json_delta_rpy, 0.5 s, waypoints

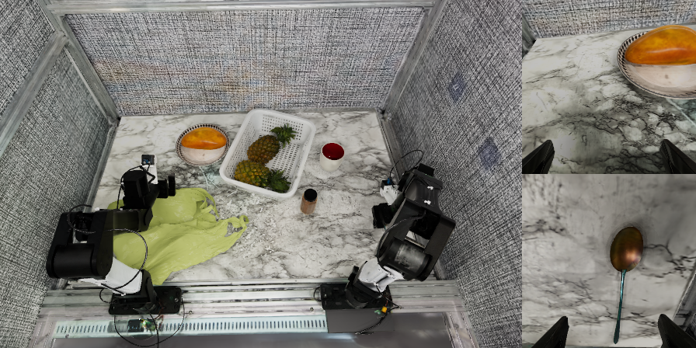R 201 -435 68, 1 1 -100, 4 -100 -1, 79. L 386 310 96, 88 0 -47, -3 -100 -6, 93. Camera -183 -37 961, 55 0 -84, -2 -100 -1

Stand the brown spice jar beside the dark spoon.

{"right": {"position": {"x": 70.6, "y": 197.2, "z": 57.5}, "rotation": {"roll": 1.0, "pitch": -17.3, "yaw": 32.5}, "grip": 0.86}}
